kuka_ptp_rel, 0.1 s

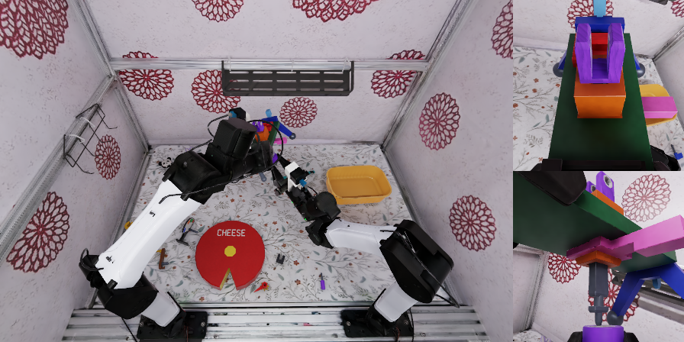R joints 40 96 47 73 3 -14, 360 1 339, 71 56 42, 52 -82 22, 24. L joints -43 89 113 -57 -13 -35, 323 50 412, 75 -40 -52, -22 -90 38, 60. Camera -129 61 885, 64 -1 -77, -1 -100 0

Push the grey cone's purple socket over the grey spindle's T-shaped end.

R: GRIP(11.9)
L: GRIP(47.6)
